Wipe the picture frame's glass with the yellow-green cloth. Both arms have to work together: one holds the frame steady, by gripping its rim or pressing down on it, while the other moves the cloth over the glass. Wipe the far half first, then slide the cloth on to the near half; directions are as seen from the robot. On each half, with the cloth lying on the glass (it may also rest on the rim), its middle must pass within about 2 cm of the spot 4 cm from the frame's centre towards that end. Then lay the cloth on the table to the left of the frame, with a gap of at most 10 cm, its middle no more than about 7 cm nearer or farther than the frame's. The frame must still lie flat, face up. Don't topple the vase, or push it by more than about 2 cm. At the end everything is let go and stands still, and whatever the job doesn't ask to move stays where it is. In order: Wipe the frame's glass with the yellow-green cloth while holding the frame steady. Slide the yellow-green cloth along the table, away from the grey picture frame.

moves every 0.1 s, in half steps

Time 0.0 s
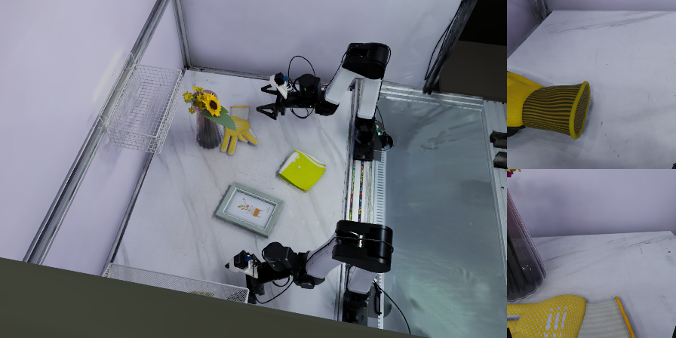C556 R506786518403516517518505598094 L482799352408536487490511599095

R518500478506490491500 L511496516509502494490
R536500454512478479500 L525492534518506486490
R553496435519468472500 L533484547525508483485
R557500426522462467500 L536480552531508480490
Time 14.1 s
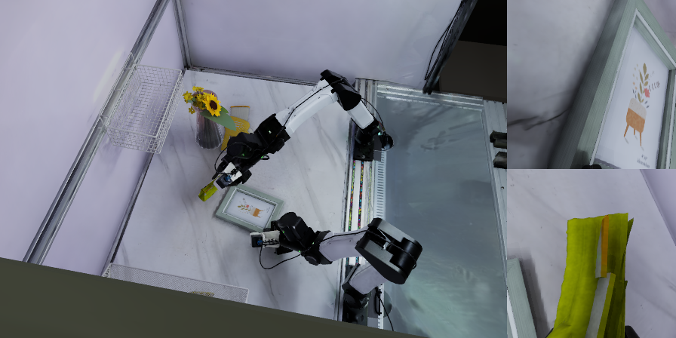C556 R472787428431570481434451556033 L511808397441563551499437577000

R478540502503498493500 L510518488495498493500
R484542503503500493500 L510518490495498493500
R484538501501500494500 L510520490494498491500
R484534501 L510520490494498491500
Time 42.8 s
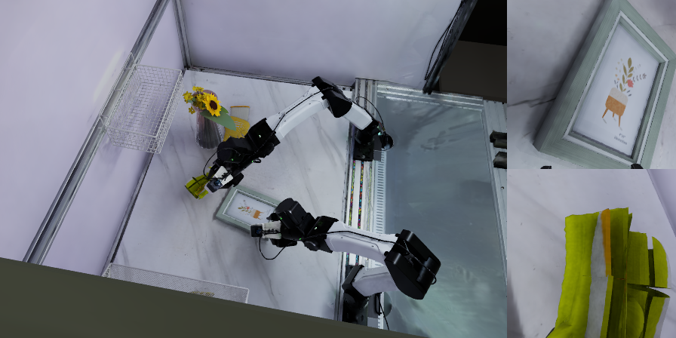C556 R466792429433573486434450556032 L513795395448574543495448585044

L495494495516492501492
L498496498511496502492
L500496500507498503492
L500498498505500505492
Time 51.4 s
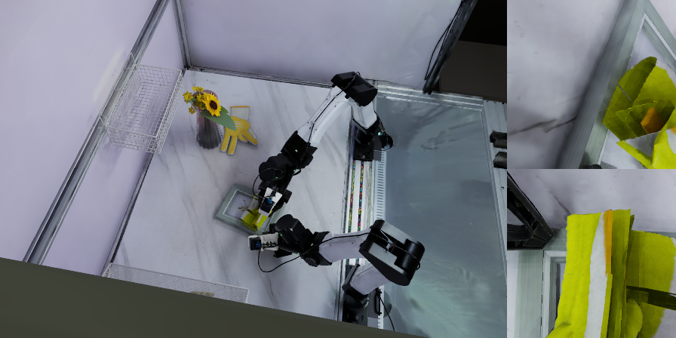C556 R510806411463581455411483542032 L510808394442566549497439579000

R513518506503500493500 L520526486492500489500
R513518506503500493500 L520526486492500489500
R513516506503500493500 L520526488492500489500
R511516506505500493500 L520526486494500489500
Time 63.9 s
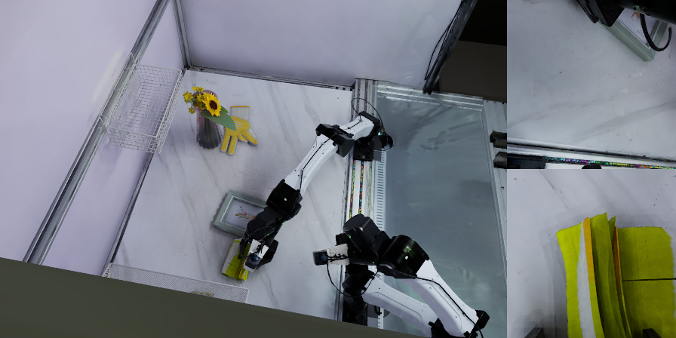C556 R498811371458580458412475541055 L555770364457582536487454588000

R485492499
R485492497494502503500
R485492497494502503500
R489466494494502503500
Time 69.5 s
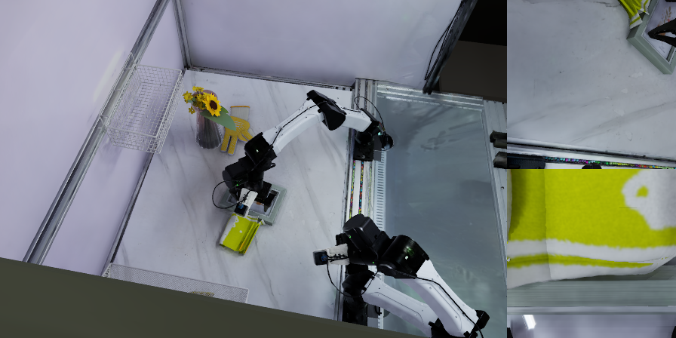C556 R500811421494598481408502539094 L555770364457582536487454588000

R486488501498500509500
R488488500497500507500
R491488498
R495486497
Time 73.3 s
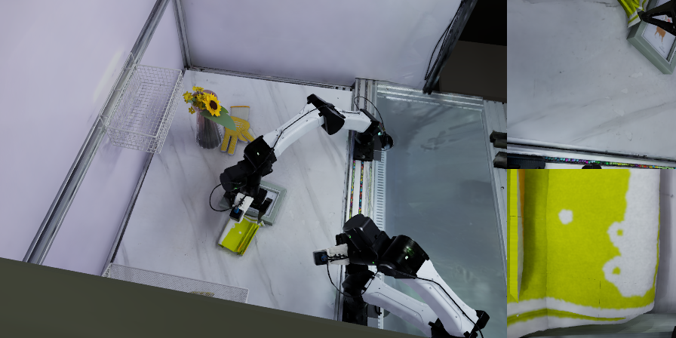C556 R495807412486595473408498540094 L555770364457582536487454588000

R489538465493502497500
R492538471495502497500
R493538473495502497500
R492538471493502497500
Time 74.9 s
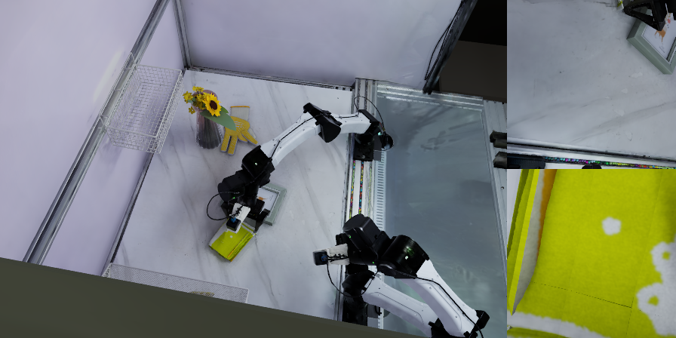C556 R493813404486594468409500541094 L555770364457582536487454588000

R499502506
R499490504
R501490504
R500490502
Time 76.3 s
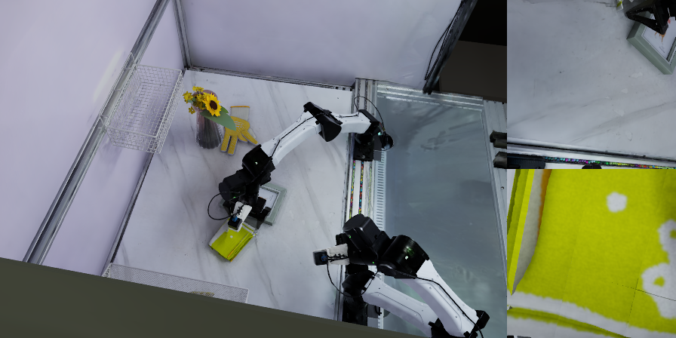C556 R495812406488595470409501541091 L555770364457582536487454588000

R515476505496496503492
R510484498495496505492
R505500493495496505492
R501512494494496503492
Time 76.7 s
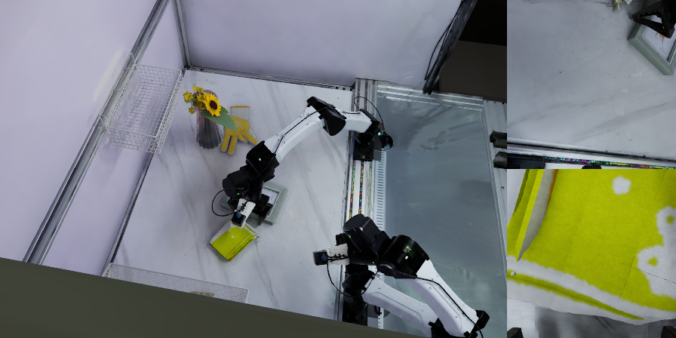C556 R497811408487594470409500540081 L555770364457582536487454588000

R496518491496498503492
R496522491496498501492
R494518479494498501492
R488516472492498501492
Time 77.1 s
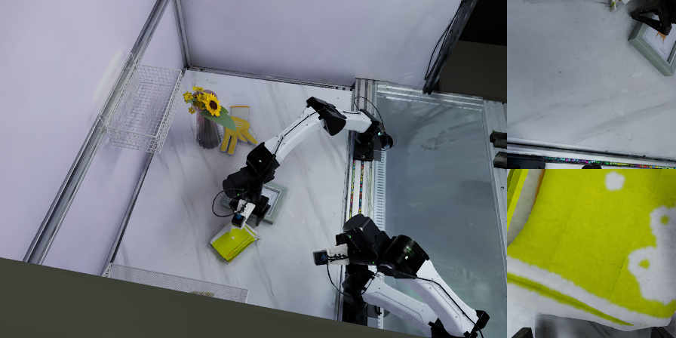C556 R496812407486594468408499540067 L555770364457582536487454588000

R484514460488498502492
R480514449487498505492
R479518443487498505492
R481520441487498505492
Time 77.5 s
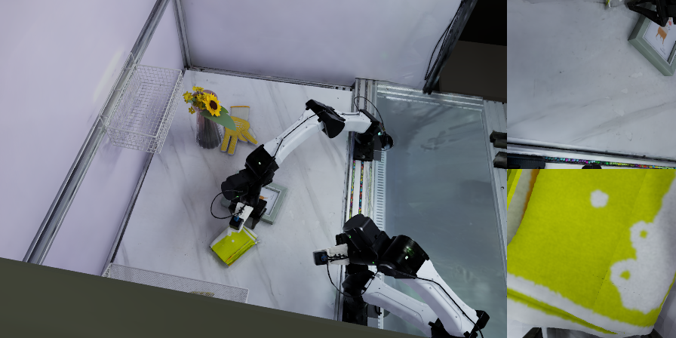C556 R494812403483592465409499540055 L555770364457582536487454588000

R483518444486498503492
R482514450486498503492
R488500468488498502492
R494490481490498502492
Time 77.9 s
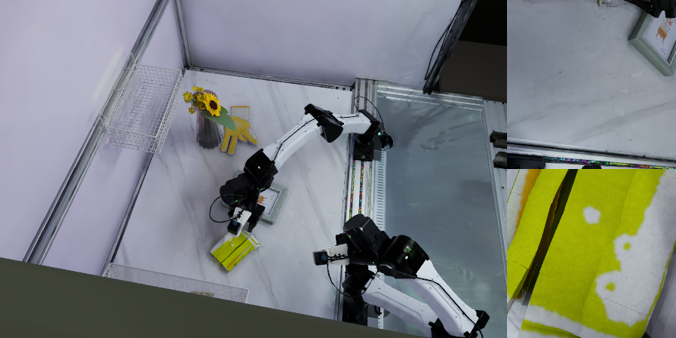C556 R492812398482590461408499540043 L555770364457582536487454588000

R504470501493498503492
R509446515493498507494
R517432535494498511504
R515416544493496516500
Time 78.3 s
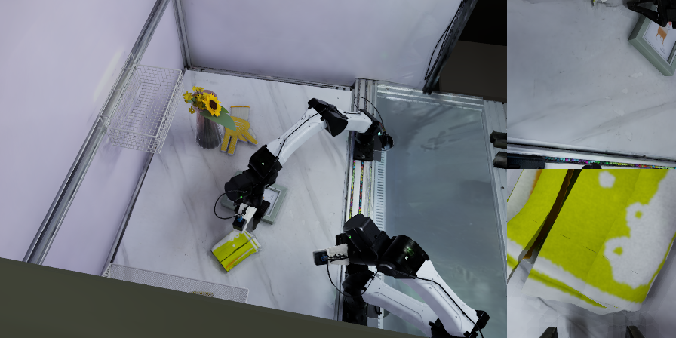C556 R498809402484591462408501540041 L555770364457582536487454588000

R511432559493498518511
R509456568495498517507
R505480556496496513500
R506488554498496513510
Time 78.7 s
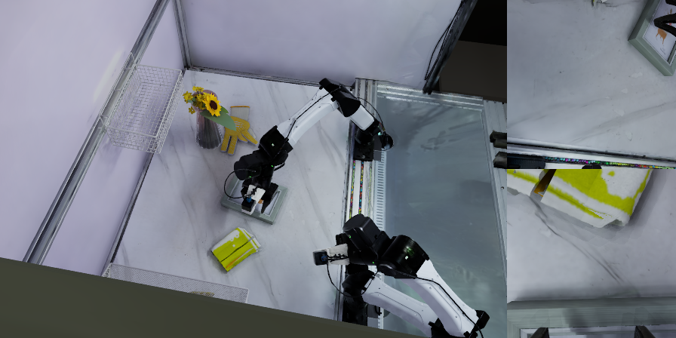C556 R503803414481591462409498541051 L555770364457582536487454588000

R508484553498494513510
R509482549498496513505
R508474553497496515509
R507476558497496515509
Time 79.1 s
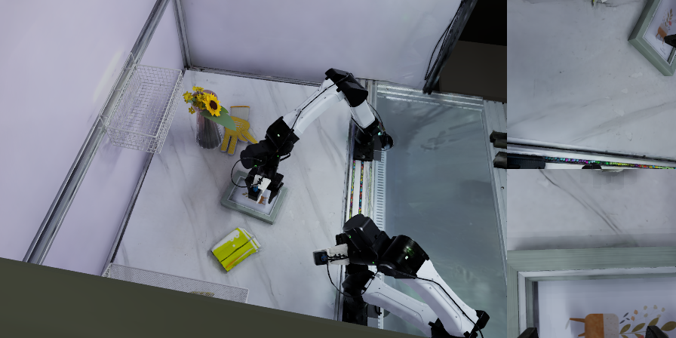C556 R508803425480591464409496541065 L555770364457582536487454588000

R508482553498494513505
R509482557498494513510
R511484557498494513510
R514488550498494511505
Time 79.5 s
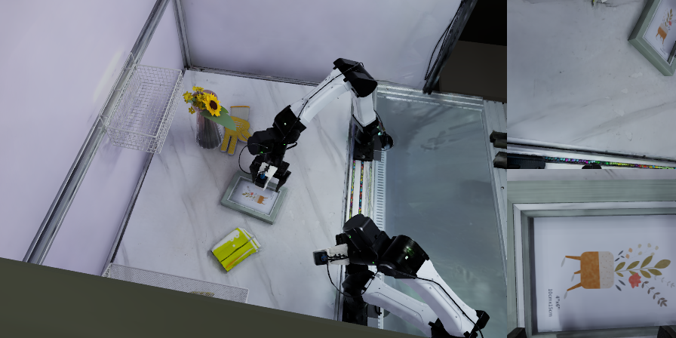C556 R512802436478591465409494541076 L555770364457582536487454588000

R508490543498494509500
R502496534498494509500
R504502530497494507500
R500500522497494505500
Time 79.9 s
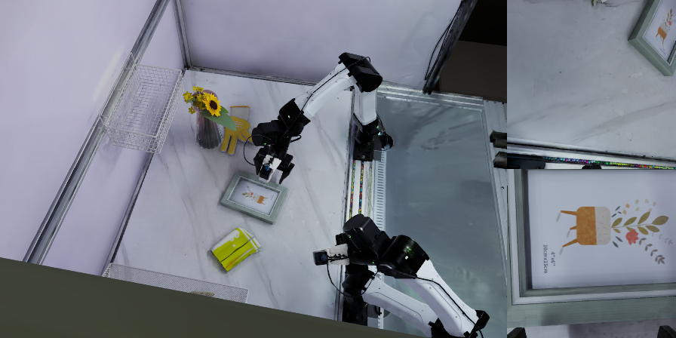C556 R515803444477592467409493541076 L555770364457582536487454588000

R497498515495494505500
R494498509495494505500
R496500509497494505500
R496500509497494505500
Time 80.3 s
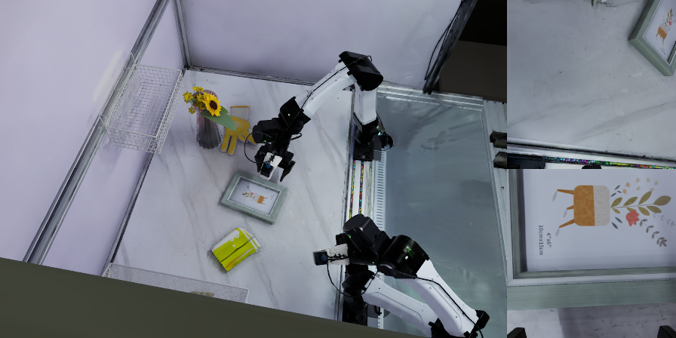C556 R516805447478592467409493541076 L555770364457582536487454588000

R496498509497494505500
R496498509495494505500
R495498507495494505500
R494496503495496505500
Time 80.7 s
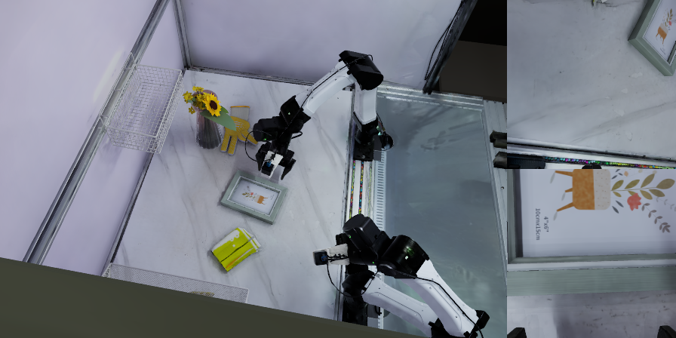C556 R517806449478592467409493540076 L555770364457582536487454588000

R493492497495496505500
R491490494495496507500
R491490494495496507500
R491490494497496505500
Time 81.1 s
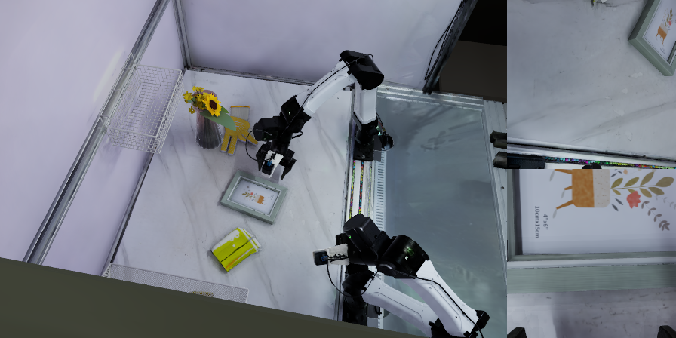C556 R517806449478592466409493540076 L555770364457582536487454588000

R491492494497496505500
R491492496497496505500
R491492496
R493494497
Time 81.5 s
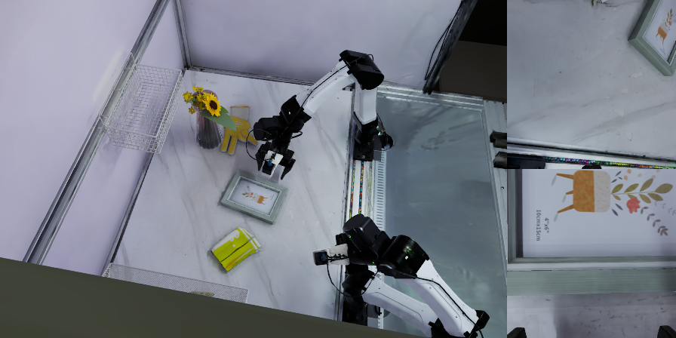C556 R516806449477591465408492539076 L555770364457582536487454588000

R495494497
R496496499
R496496499
R498496498
R498496498
R498496498
R498496500
hold
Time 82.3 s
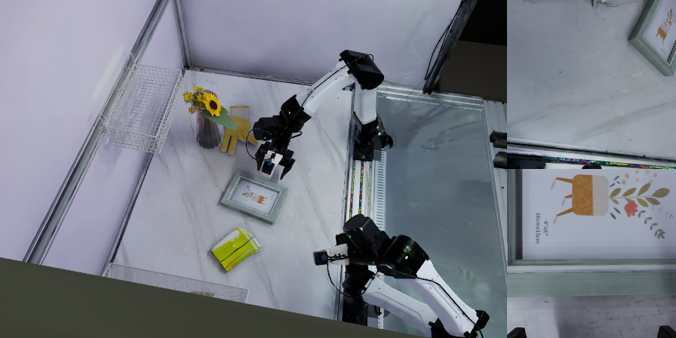C556 R516805449477591465408491539076 L555770364457582536487454588000

hold
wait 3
R500518500
R500536498500502500500
R501546496
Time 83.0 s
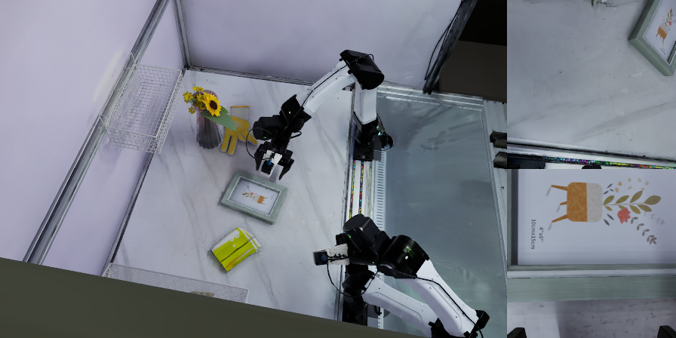C556 R514805448474589464408489539076 L555770364457582536487454588000

R505558495
R508558490502502491500
R505554485504504491500
R506548477504504489500
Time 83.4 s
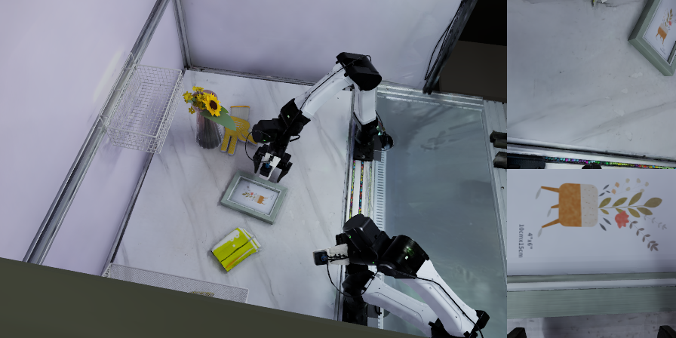C556 R513808447473589463409489539076 L555770364457582536487454588000

R503538471504504491500
R498532468505504493500
R491526465503504495500
R491526465503504495500
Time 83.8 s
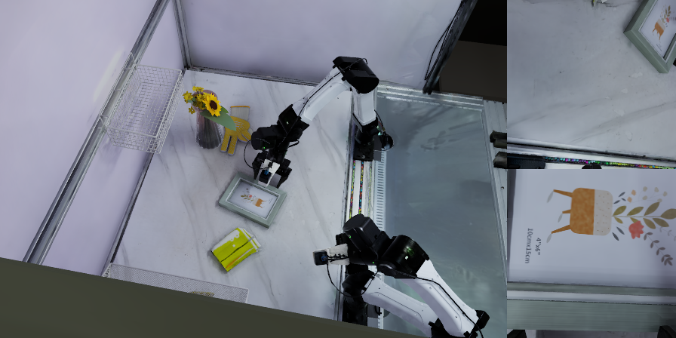C556 R513809442475589463409490539076 L555770364457582536487454588000

R491526465505506495500
R494528467505506495500
R496530468505506493500
R501530482505506493500
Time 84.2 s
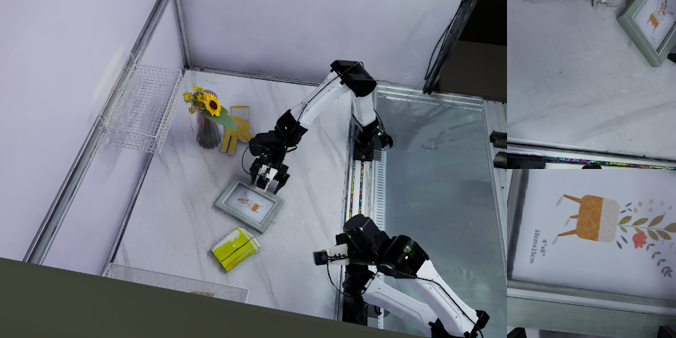C556 R510809436474589463409489540076 L555770364457582536487454588000

R502530491507506493500
R510522508507504493500
R513512516507504493500
R518490517507502495500
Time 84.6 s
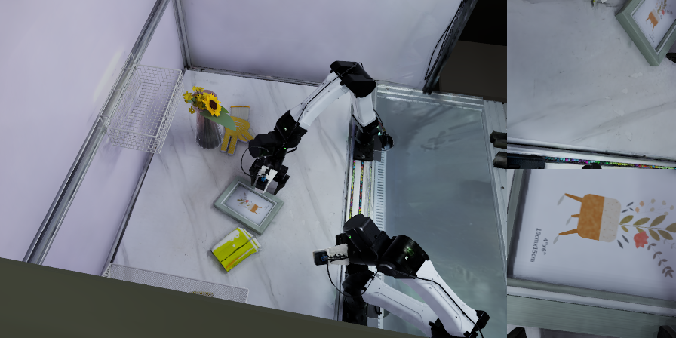C556 R510809435474589463409490541076 L555770364457582536487454588000

R517466513505502495500
R512456490505508495500
R501454463504514497500
R495478440503522493495
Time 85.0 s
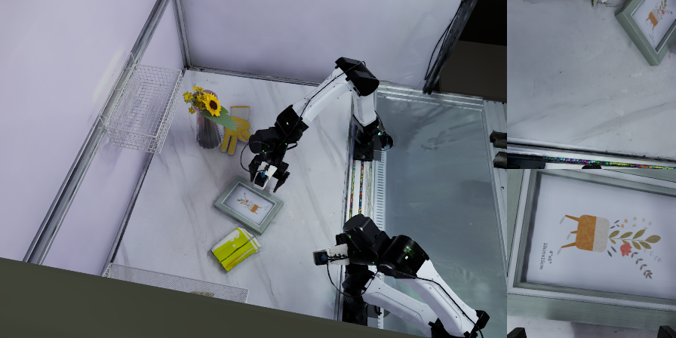C556 R509800432472589463410489543076 L555770364457582536487454588000

R500502425502526489495
R501526441505526485492
R497544443507530482492
R495546444507532482492
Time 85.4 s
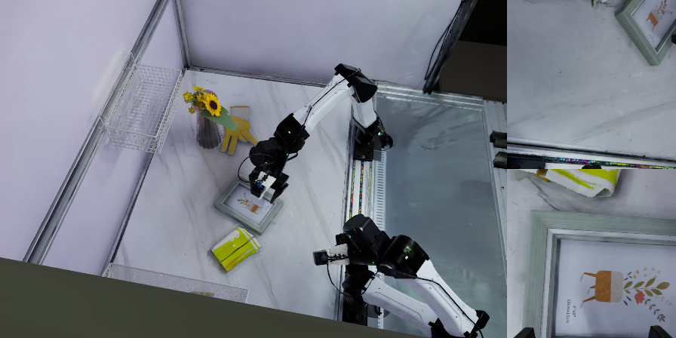C556 R508797419470588464415493552065 L555770364457582536487454588000

R494538448506530487492
R495534440506530487492
R492534438506532487492
R490538445506530487492
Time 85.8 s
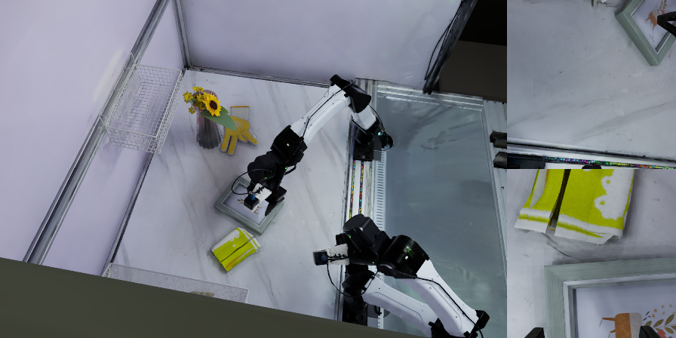C556 R505796407468588465421496561053 L555770364457582536487454588000

R497546452508526486492
R500552465510524486493
R498552468510520488500
R502552477510518490500
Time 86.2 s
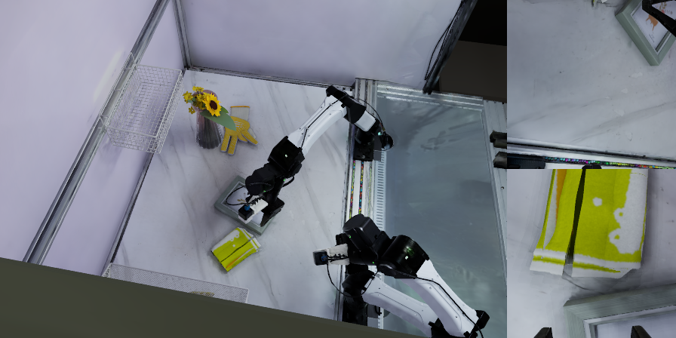C556 R504796399469589466426500568045 L555770364457582536487454588000

R505554483511514492500
R506554487511512492500
R502552487509510494500
R502552489509508494500
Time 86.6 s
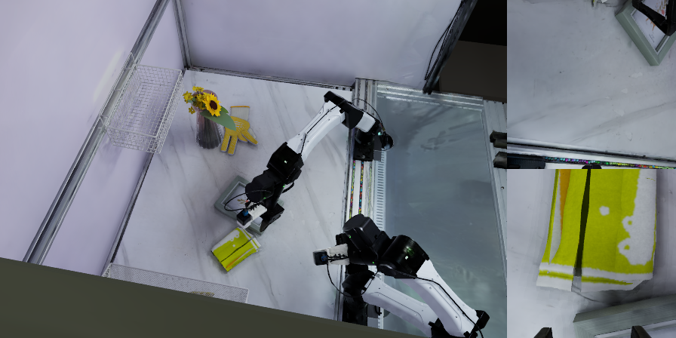C556 R503798396469589467429501571045 L555770364457582536487454588000

R502552489509508494500
R502552487509506494500
R502552487509506496500
R505550493509506496500
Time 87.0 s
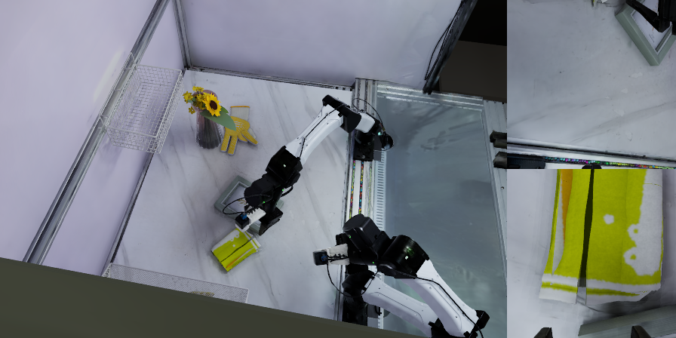C556 R503800394469589468430502572045 L555770364457582536487454588000

R506546499509504496500
R504544501509504496500
R505542503509504496500
R505542503509504496500
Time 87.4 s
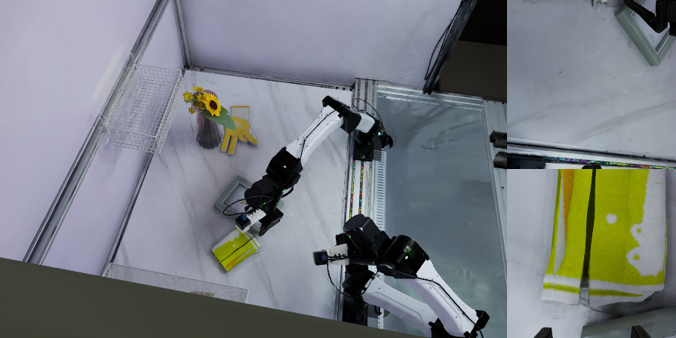C556 R503800393469589468431501572045 L555770364457582536487454588000

R505544503509504496500
R505538503509502496500
R504526501506502497500
R502508502
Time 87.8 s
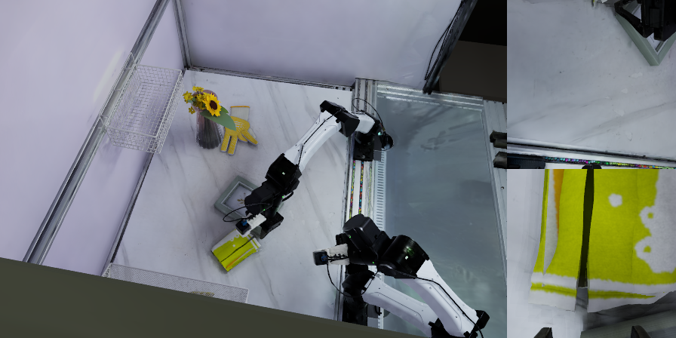C556 R504806394470591472432500573045 L555770364457582536487454588000

R498496500
R498494498
R498494498
R498494498
R498494498
R498494498
R498494500
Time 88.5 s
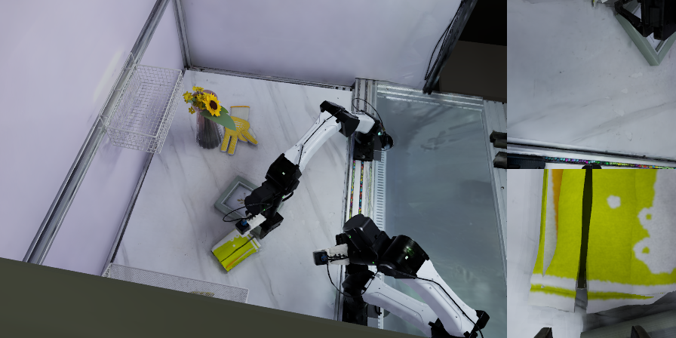C556 R503806394470591472432500573045 L555770364457582536487454588000

R500496500
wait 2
R504506501513504504495
R508512500525508505495
R512522500534512506492
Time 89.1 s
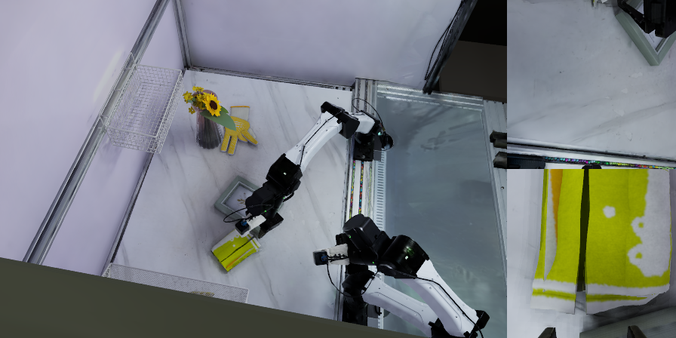C556 R503803392466591476433495574039 L555770364457582536487454588000

R520540506542514504492
R521556523540512498492
R514558532534512496495
R506550531521508494500
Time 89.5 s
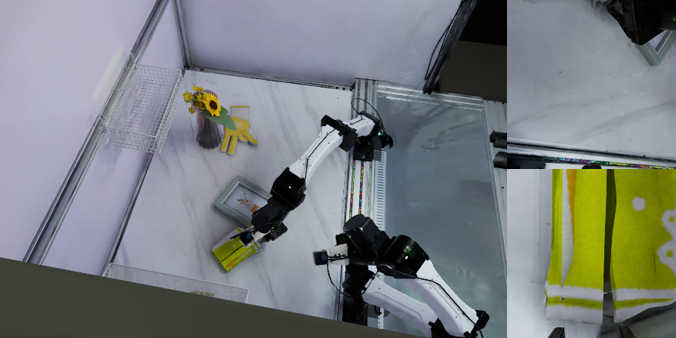C556 R506808390464593490436483575030 L555770364457582536487454588000

R502540522511506494500
R495534507496502491500
R490536500487500484500
R486538492481496485500
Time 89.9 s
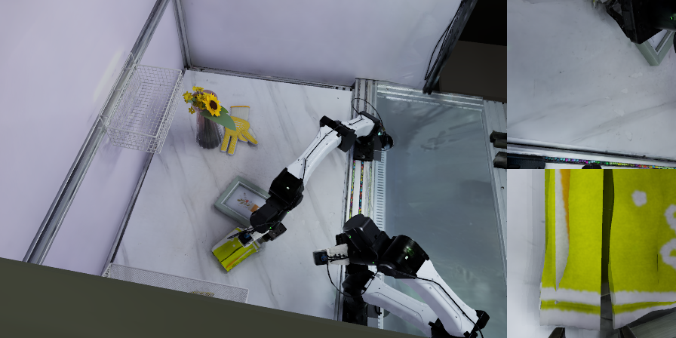C556 R504809390467593487436488576030 L555770364457582536487454588000

R485540487481494485500
R488540478484488491500
R490534469487484496500
R485530466488482500500
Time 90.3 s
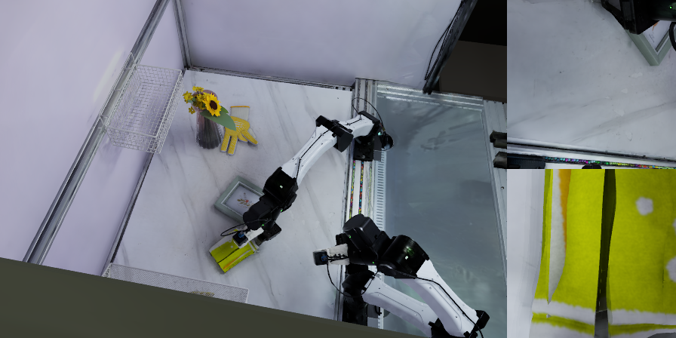C556 R502812388470593479434496575030 L555770364457582536487454588000

R481524465486482503500
R482516469489484504500
R483514477491486504500
R494504491494490501500
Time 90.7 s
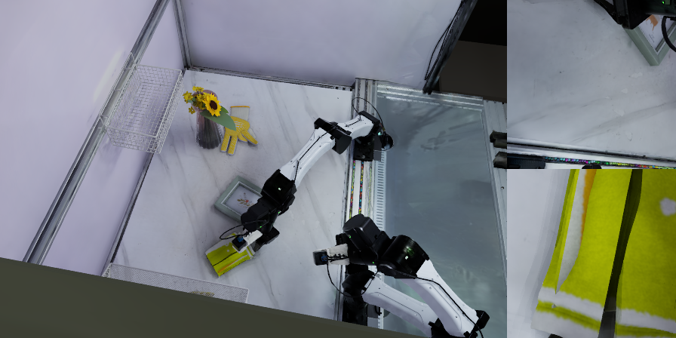C556 R500812384470591472430498571030 L555770364457582536487454588000

R502496502496494501500
R510476512
R516452519
R523416526498496500511
